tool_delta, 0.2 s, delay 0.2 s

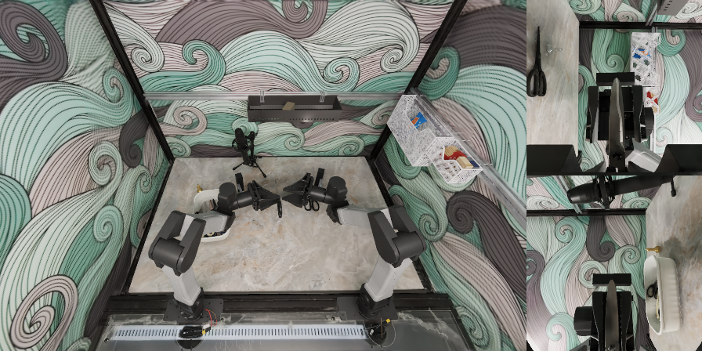R 87 681 479, -94 1 33, 0 100 -3, 56. L 49 681 455, 94 1 35, 1 -100 1, 23. Camera 878, 0 76 65, 100 0 0

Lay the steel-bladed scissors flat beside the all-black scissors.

R496500521500500500499 L500500500500500500477
